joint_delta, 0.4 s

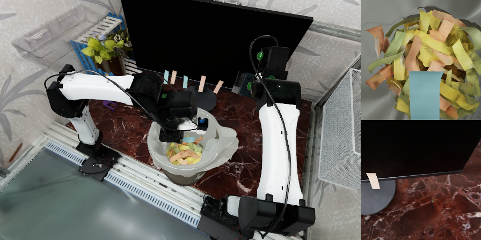R joints 17 76 93 -60 6 11, 338 -220 348, 73 12 -67, 8 -99 -8, 94. L joints -73 98 101 -75 -1 -4, 114 -50 232, 11 -29 -95, -93 -36 1, 17. Camera -172 -191 811, 51 25 -82, 43 -90 0

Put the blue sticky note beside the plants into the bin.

L498555426538503493485
